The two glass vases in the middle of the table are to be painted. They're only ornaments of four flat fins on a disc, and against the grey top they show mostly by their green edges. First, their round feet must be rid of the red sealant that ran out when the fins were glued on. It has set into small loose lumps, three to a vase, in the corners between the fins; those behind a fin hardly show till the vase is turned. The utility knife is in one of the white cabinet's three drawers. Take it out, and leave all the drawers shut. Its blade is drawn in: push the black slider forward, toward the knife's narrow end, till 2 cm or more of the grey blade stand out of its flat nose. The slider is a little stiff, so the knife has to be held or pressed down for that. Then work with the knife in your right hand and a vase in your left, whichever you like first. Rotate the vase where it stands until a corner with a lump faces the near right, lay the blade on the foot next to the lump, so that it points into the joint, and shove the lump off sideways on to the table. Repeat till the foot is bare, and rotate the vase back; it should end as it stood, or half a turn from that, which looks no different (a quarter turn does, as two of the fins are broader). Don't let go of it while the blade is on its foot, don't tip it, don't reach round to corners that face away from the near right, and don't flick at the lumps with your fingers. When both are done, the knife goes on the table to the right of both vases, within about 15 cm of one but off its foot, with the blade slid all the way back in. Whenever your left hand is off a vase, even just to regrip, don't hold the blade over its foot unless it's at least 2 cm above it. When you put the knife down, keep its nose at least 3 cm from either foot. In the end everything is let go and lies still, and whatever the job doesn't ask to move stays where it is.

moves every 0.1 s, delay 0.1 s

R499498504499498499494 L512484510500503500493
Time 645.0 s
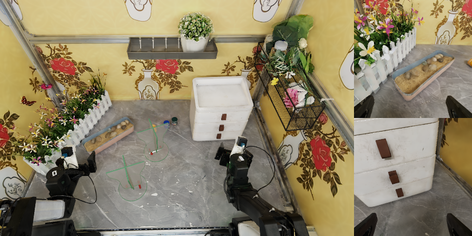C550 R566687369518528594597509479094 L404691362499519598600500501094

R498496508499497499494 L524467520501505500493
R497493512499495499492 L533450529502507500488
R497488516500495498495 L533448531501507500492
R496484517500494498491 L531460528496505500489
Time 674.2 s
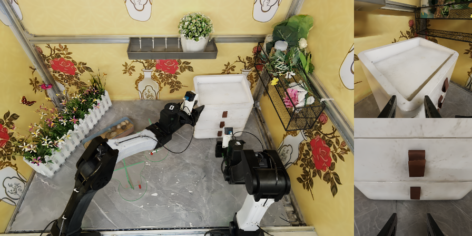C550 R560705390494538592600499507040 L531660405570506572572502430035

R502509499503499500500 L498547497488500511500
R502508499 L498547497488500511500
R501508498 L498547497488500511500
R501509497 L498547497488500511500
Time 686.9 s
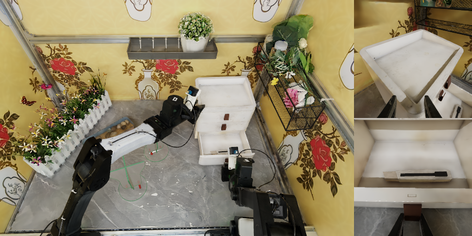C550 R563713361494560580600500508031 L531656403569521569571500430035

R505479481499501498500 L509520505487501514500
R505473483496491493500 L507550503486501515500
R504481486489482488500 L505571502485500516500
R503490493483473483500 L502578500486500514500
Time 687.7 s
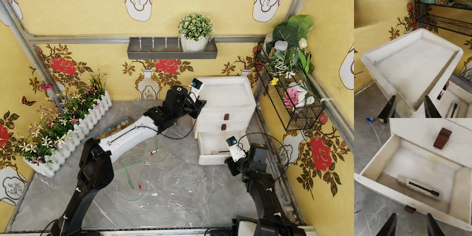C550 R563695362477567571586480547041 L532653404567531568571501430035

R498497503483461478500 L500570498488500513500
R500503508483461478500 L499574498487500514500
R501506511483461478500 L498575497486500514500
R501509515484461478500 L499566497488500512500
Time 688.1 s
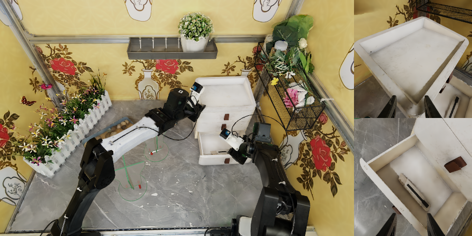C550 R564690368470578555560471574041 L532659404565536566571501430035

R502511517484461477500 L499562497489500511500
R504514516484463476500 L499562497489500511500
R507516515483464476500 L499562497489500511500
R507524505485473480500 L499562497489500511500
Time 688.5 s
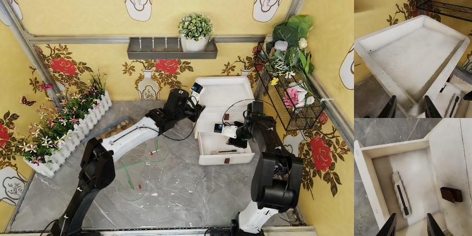C550 R563690381469589534514469594041 L532660404565537566571501430035

R508530496486482485500 L499562497489500511500
R508537486488491490500 L499561497489500511500
R507539487490496493500 L498560497489500511500
R506532489492499495500 L498560496489500511500
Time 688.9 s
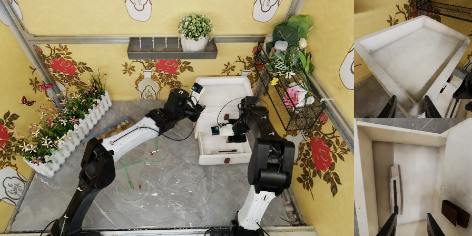C550 R563696384474594524490473596041 L532660404565537566571501430035

R505525490492501495500 L498560496488500511500
R505516493494502496500 L498560496488500511500
R505513492494502496500 L498560496488500511500
R504513491493503496500 L498560496489501511500
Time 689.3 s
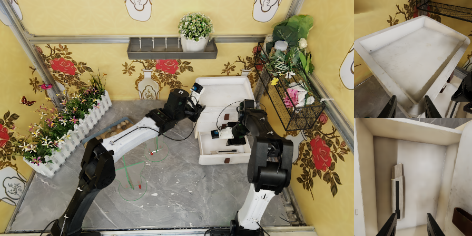C550 R564700384475594523488474596041 L532660404565536566571501430035

R504513490492503496500 L498560496489501512500
R503512490493503497500 L498560496489500511500
R502509491494502499500 L498560496488500511500
R501505493496502500500 L498558495489501511500
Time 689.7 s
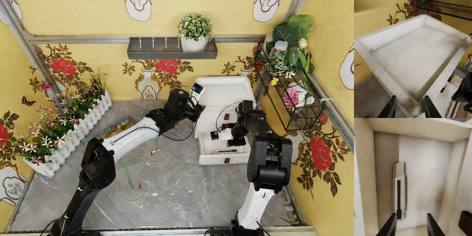C550 R564702383477595521487476596041 L532661405565537567571501430035

R500501497497502500500 L498558495489501511500
R500500499 L498558495489501511500
L498558495489501511500
R500498502 L498558495489501511500
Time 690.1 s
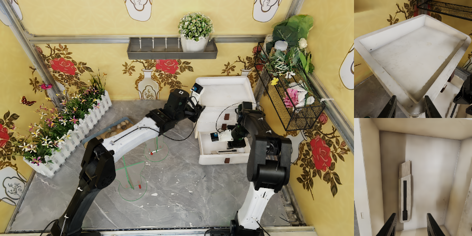C550 R565704381479596516489481598041 L532661405565537567571501430035

R500497503 L498558495489501511500
R500497503 L498558495489501511500
R500497503 L498557495489501511500
R500497503 L498558495489501511500
R500497503 L498558495489501511500
R500497503 L498558495489501511500
R499498502 L498558495489501511500
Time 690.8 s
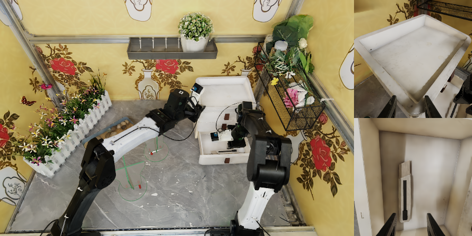C550 R565703381479596516489481598041 L532661405565537567571501430035

R499499501 L498558495489501511500
L498558495489501511500
L498558495489501511500
R499508499 L498543496492501508500
R499515499 L498529497495501505500
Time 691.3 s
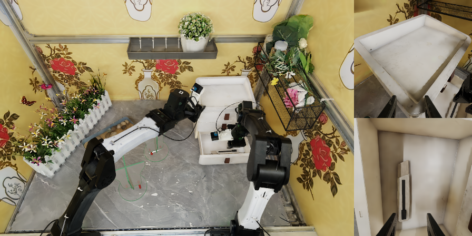C550 R565703382479596517489480597041 L532661405565537567571501430035

R500521499 L498516497497501502500
R500525497499501501500 L497506497499501501500
R499522498 L497502496499501500500
R500521498 L497496497
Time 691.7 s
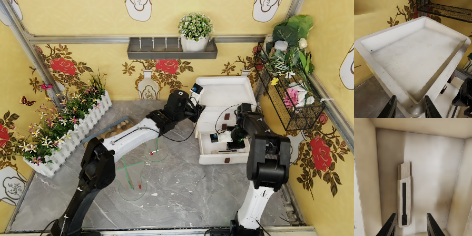C550 R565707382479596517489481598041 L532661405566534567571501430035

R500519498499501500500 L498490497
R500517497 L498488497498501502500
R500518497497501500500 L501489498498501501487
R500517496496501500500 L504489500499501500487
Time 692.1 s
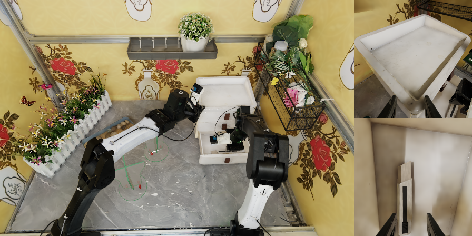C550 R565711382479596517490481598041 L532660404565537566571501430032

R500518495496501500500 L507491501500501499493
R500517494496501500500 L508494501500501499486
R500515495497501500500 L509496500500501499487
R500515494496501500500 L510494499500502499494
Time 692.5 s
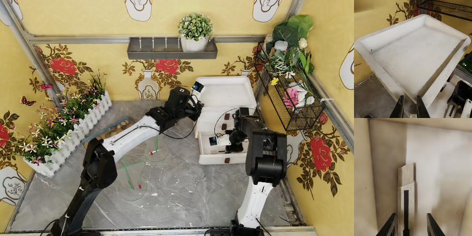C550 R565714382478597514490483598041 L532660405564539566571501430012

R500515494496501500500 L510492499
R500513494497500500500 L507492499
R501509495 L505493499
R501507496 L505492498
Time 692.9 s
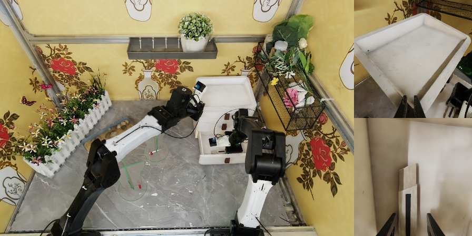C550 R565717381478597512490486598041 L534660405565540565571501429009

R501507495 L505492499
R500507495 L505492499
R500507495 L504493499
R501506495 L503494499
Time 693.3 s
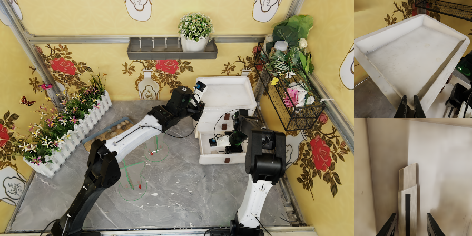C550 R565717381478597512490486598041 L534659405565540565570501429009

R501504497 L502496499
R501502498 L501496500
R501502498 L501496500
R501502498 L500496501
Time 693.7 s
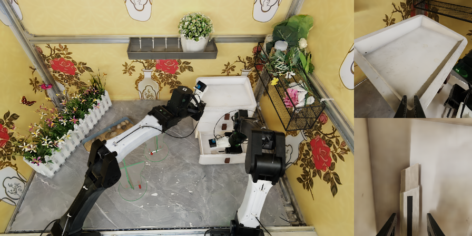C550 R565718381478597512490486598041 L535659405566539564570501428009

R501502497 L500496501
R501501497 L500496501
R500501497 L500497501
R500501497 L500497501
R500501497 L500498500
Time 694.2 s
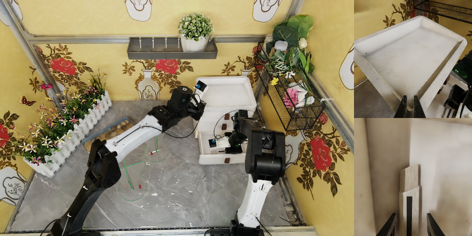C550 R565718381478597512490485598041 L535658405566539565570501428009

R500501497
R500500497
R500500497
R500500498
R500500498
R500500498
R500500498
R500500498
hold
R499500499499500500460
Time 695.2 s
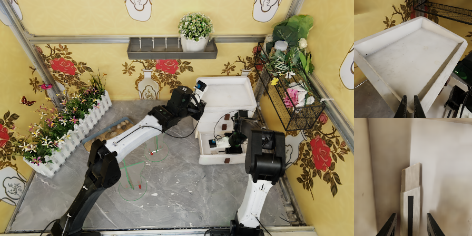C550 R565718380478597511490486599041 L535658405566538565570501428009

R499500500500500500460
R500499503501501500476
R500499504501500500476
R500499503501500500476
R500499503
R500499504
R500499503
R500499503
R500499503
R500499503
R500499503
R500499503
R500499503
R500499503
R500499503
R500499503
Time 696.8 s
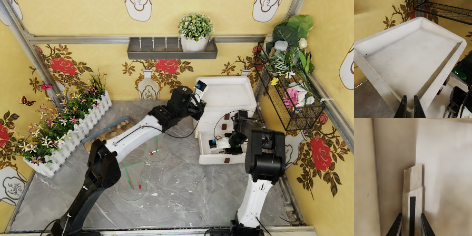C550 R565718379478597509490488599025 L535658405566538565570501428009

R500499503
R500499503
R500499502
R500499502
R500500502
R500499502
R500499502
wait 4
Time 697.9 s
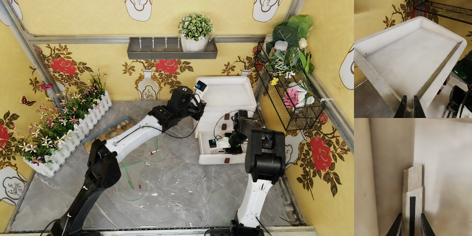C550 R565718380478597510490487599025 L535658405566538565570501428009

hold
R500486502504500500490
R500473504507500500490
R500460504508500500490
R500448504508500500490
R499442502506500500490 L500504500
R499442501504500501490 L500508500
R498448493503500501490 L499512500500500500500
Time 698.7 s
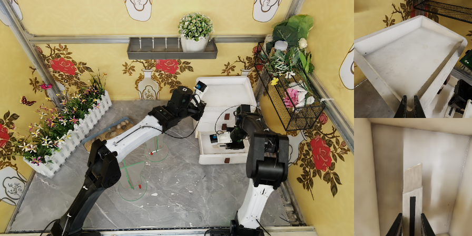C550 R565707383479596517490481598025 L535659405566538565570500428009

R498452485503500502490 L498514499499500501500
R497464469510501502490 L497521499496500504500
R497473459517501503490 L496528498494499507500
R495483464516500503490 L496529498493499507500
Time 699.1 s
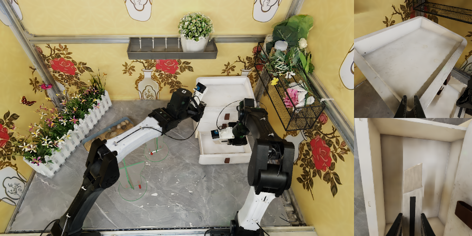C550 R565697381480596520490477597025 L535660405567536565570501428009

R498486471520501503490 L495536497491499509500
R499488479525500503490 L495544496489500511500
R499491481521500502490 L495545495489500512500
R499488479524499502490 L493552495487500514500
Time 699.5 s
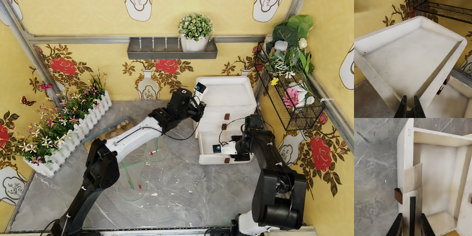C550 R564696364478591535494463593025 L535660404567537565570500428009

R499487481527499502490 L492559495486500515500
R499501478525499502490 L490562495486499515500
R497508484522498501490 L488565496486499516500
R497516500517496500490 L486566495486499516500
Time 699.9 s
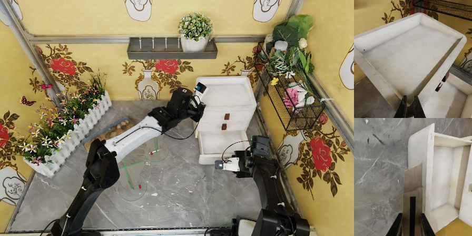C550 R564697354478584549497449586025 L535660404566540564570500428009

R499519507512496500490 L484566495486499516500
R501515512511497499490 L483567494486499516500
R502505514511498499490 L484566494486499516500
R502503512510498499490 L486565493486499516500
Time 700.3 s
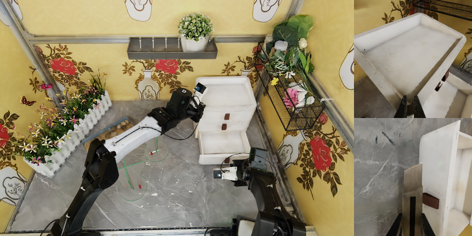C550 R563707351476581554497444583025 L534660403566539564570500428009

R501502511509498499490 L487565494486499516500
R501505509508498500490 L487565494486499516500
R500505507507498500490 L487565495486499516500
R500503507507498500490 L487565495486499516500
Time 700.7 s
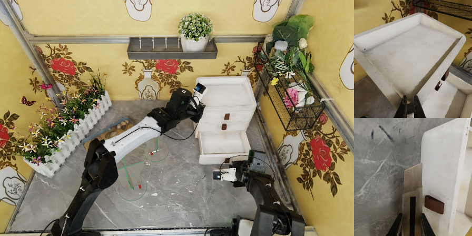C550 R564710352476579556496442581025 L534660403566539564570500428009

R500501507507498500490 L486565495486499516500
R500502507507498500490 L487564494486499516500
R500503506507498500490 L487564494486499516500
R500501505506498500490 L487564494486499516500
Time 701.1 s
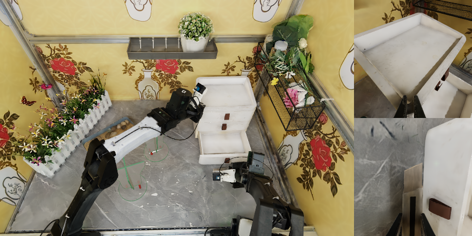C550 R564713352476579556496441581025 L534660403566539564570500428009

R500497506506498500490 L487564494486499516500
R501493506507498499490 L487565494486499516500
R500493506507498500490 L487564494486499516500
R500494505506498500490 L487564494486499516500
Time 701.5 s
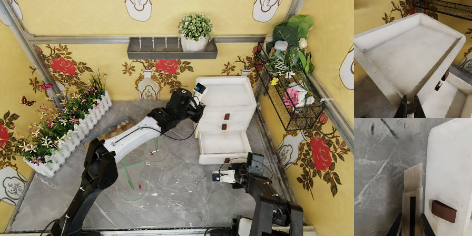C550 R564715353476579557496441581025 L534660403566539564570500428009

R500494504506498500490 L487564494486499516500
R500495503505499500490 L487564494486499516500
R500495502504499500490 L487565494486499516500
R500496502 L487565494486499516500
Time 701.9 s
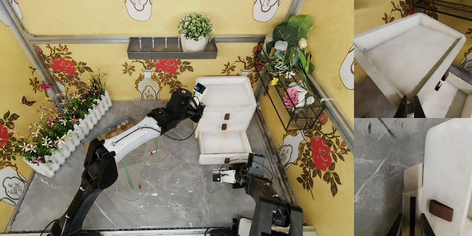C550 R564714353475577559495438578025 L534660403566539564570500428009

R500497502 L487564494486499516500
L487565494486499516500
L487564494486499516500
L487564494486499516500
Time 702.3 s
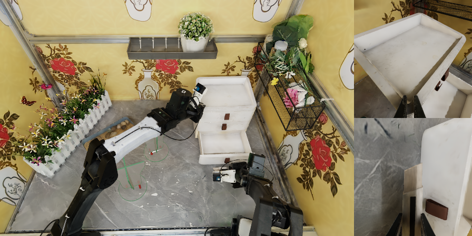C550 R564713354475575561495436577025 L534660403566539564570500428009

R500500508 L487565494486499516500
R499501517 L487564494486499516500
R499500528 L487564494486499516500
R500496538 L487564494486499516500
R502492548502502498490 L487565494485499516500
R504492553503503498490 L487564494486499516500
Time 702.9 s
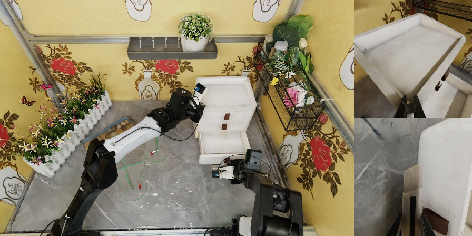C550 R562715358472577558494439579025 L534660403566539564570500428009

R504493542503503498490 L487564494486499516500
R504491544504504498490 L487564494485499516500
R504491548504504498490 L487565494485499516500
R504491543504503498490 L487564494486499516500
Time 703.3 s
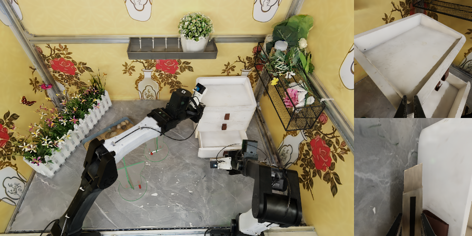C550 R562716368472578556494440580025 L534660403566539564570500428009

R504491544505503498490 L487564494486499516500
R503491541505503498490 L487564494486499516500
R503491539505503498490 L487564494486499516500
R504491537505503498490 L487564494485499516500
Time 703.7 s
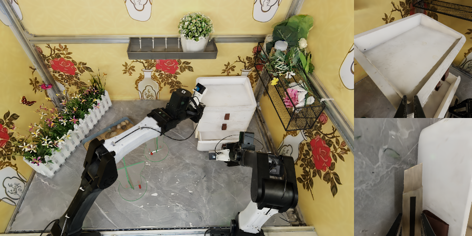C550 R561716379472578556494440580025 L534660403566539564570500428009

R503491533504503498490 L487564494485499516500
R503491529504503497490 L487564494486499516500
R504491528504503497490 L487564494486499516500
R503491525504503498490 L487564494485499516500
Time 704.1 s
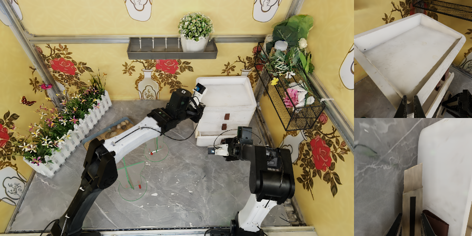C550 R561716384472578557494440580025 L534660403566539564570500428009

R503491526504503498490 L487564494485499516500
R503491523504503498490 L487564494485499516500
R503491522504503498490 L487564494486499516500
R503491522504503498490 L487564494486499516500
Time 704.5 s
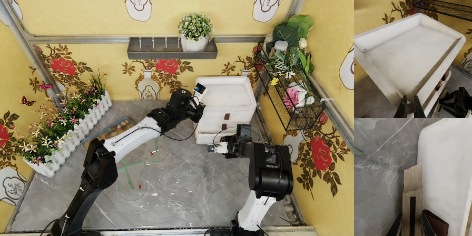C550 R561716388473578557494440580025 L534660403566539564570500428009

R503492524504503498490 L487565494485499516500
R503492524504503498490 L487565494485499516500
R503492521504503498490 L487564494485499516500
R503492518503503498490 L487564494486499516500
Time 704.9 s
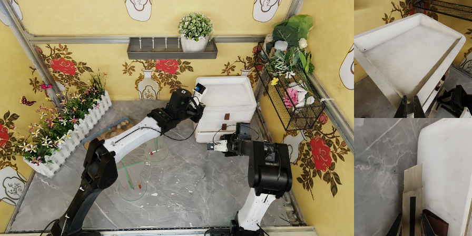C550 R561716390473577557494439579025 L534660403566539564570500428009

R503492516503503498490 L487564494486499516500
R503492516503502498490 L487564494485499516500
R503492515504502498490 L487564494485499516500
R503493515504502498490 L487564494486499516500
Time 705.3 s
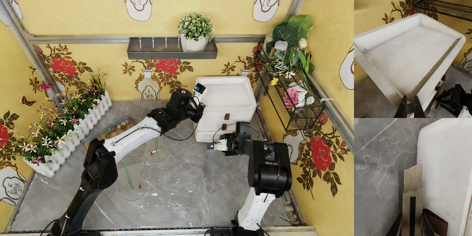C550 R561715391473578557494440579025 L534660403566539564570500428009

R502493513504502498490 L487565494485499516500
R502494510503502499490 L487564494485499516500
R502495507503501499490 L487564494485499516500
R501498504 L487564494486499516500
